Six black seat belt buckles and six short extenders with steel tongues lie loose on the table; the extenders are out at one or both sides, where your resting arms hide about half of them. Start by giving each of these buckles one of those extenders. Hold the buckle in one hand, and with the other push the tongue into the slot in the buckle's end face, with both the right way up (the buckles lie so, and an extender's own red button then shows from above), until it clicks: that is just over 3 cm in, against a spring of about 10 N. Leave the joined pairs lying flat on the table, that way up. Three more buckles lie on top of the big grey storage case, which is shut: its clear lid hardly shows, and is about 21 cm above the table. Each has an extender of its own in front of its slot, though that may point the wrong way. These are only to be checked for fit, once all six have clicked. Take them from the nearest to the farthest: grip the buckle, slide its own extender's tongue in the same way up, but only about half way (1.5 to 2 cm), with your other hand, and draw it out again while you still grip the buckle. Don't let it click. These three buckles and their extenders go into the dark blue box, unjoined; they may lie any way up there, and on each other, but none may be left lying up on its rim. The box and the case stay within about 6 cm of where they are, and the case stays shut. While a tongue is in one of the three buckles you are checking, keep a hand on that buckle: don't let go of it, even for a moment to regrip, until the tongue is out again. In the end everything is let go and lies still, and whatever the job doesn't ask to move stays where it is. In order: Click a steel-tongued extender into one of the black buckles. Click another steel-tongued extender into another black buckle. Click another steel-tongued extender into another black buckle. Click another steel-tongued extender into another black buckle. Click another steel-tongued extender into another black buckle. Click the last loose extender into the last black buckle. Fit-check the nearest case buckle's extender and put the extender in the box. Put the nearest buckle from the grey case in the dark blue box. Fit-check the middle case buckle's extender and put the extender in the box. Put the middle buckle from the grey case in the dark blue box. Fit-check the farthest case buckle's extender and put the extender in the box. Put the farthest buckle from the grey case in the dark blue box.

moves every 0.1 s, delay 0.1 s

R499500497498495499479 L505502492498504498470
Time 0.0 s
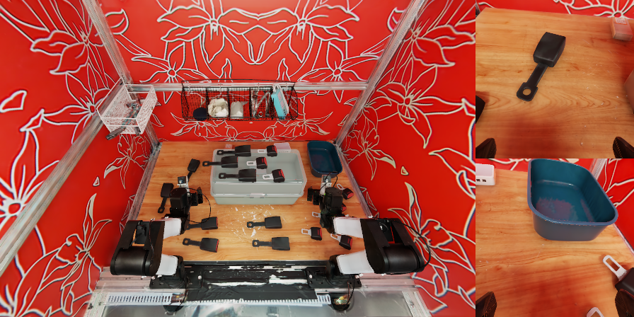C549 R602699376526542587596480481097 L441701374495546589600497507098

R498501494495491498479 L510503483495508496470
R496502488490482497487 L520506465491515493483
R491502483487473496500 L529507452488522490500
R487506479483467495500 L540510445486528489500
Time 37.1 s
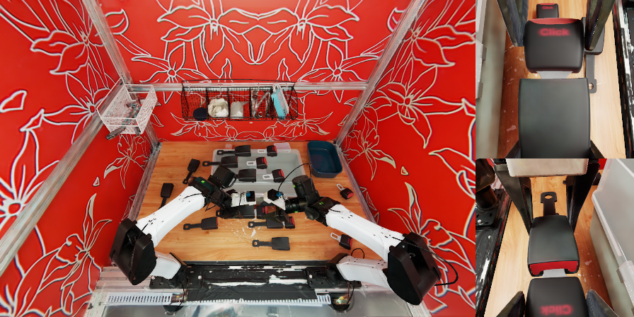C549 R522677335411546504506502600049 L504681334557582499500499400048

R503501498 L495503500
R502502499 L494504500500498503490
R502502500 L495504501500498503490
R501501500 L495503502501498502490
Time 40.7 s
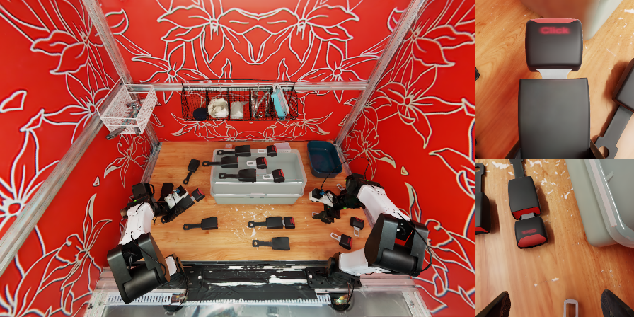C549 R584694345440579513520499598073 L439698353542577547567509426048

R539522492493500489500 L511507575489470498490
R538522493493500489500 L508501582492469500490
R537521495494500489500 L504503573496472501490
R535521496494500490500 L503509560497476501490
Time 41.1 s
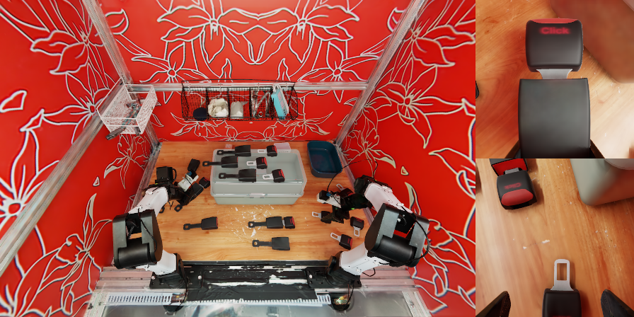C549 R596700346449585513522499598073 L446702373533583545582499442048

R530518495494500492500 L499514539498483501490
R525516494494500493500 L497514526499489501490
R518513493494500495500 L496506518502493501490
R514511492494500496500 L496500516503496502490
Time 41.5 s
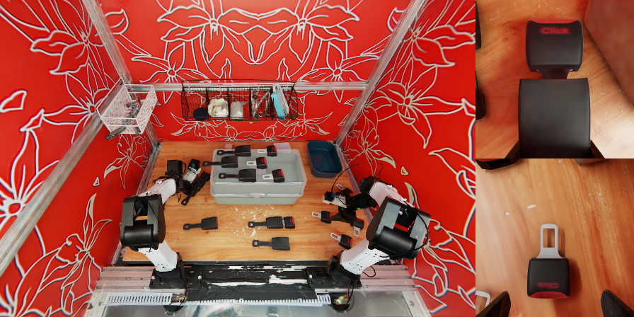C549 R605704347456589513524498597073 L447707379526586544589497454048

R508508492495499498500 L498498515504498502490
R503506491495499499500 L499499513503499502490
R500505491495499500500 L499499512503500501490
R498505490494500501500 L499499512
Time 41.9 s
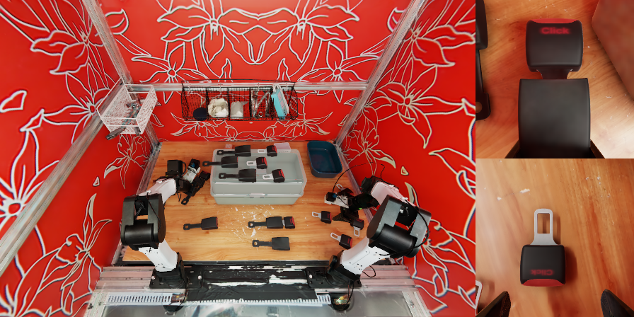C549 R608705348459590512523497597073 L446707380525585546589498455048

R498505490494500501500 L499507511
R498504490494500501500 L499514509
R497504491495500502500 L500521505
R497502492496500502500 L500526501
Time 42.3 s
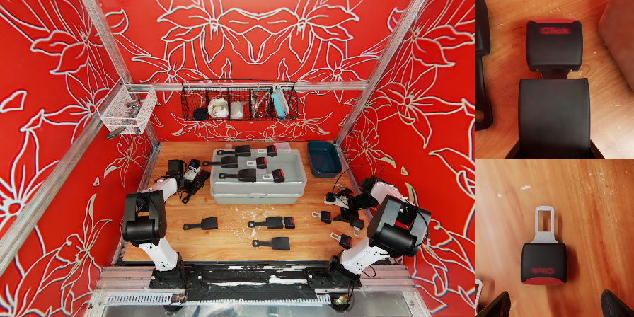C549 R608706347459591510523499597073 L446709384525584548589499455048

R497501493497500502500 L500524497
R498501495 L500520495
R498501497 L500512496499500501519
R499501498 L500507497500500501519
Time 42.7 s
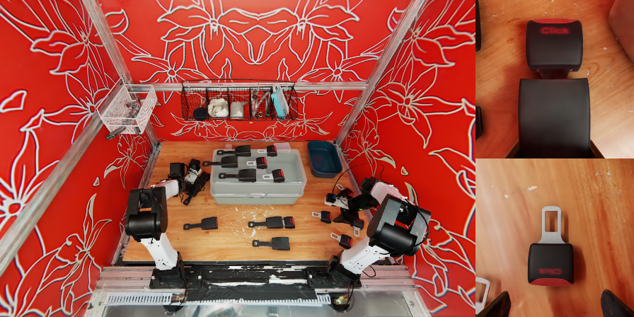C549 R607706346458590508523502597073 L446714384525584548589500455049

L500506496499500500517
L500510490496500500500
L501512487494500500500
L501513486494500500500
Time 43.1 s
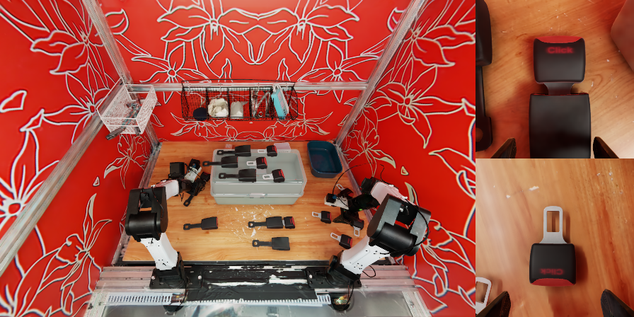C549 R607706345458590508523502597073 L446713387524582552589502455065

L501513486494500500500
L501512486494500500500
L499495490498500500500
L497477496502500501500
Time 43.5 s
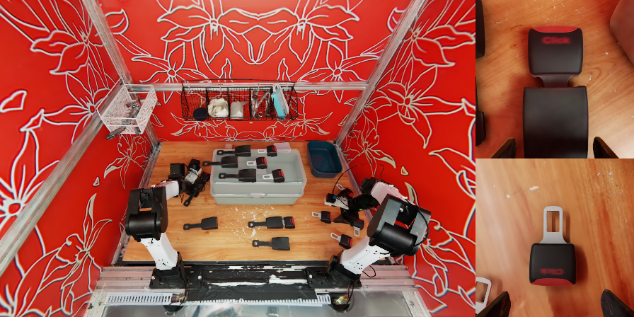C549 R607706345458590508523502597073 L446715384525584549589500455065

L495460498505500501500
L492448500508499501500
L489456506510497499500
L486470511511495497500
